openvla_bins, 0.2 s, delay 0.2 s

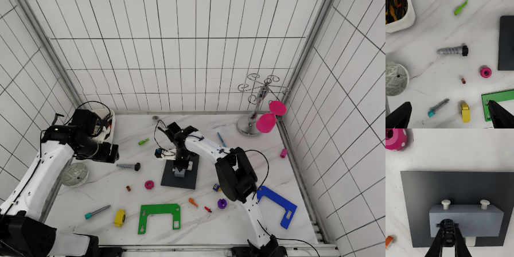R -60 169 940, -17 59 79, 13 -78 62, 14. L -335 104 784, 5 35 93, 99 10 -8, 94. Camera 893, -1 -65 -76

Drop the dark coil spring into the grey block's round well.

128 128 128 128 128 128 0 128 128 128 128 128 128 255
